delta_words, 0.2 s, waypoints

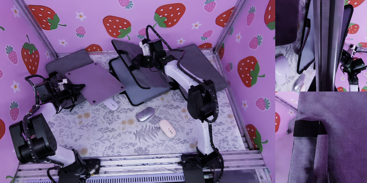R -27 723 603, -71 55 44, 70 62 36, 20. L -304 752 456, 70 27 66, 11 -95 28, 14. Camera 910, -1 87 49, 100 2 0

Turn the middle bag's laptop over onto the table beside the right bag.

R right 0 tipaway 0 close 20 L right 9 up 26 near 7 tipaway 8 cw 7 close 14
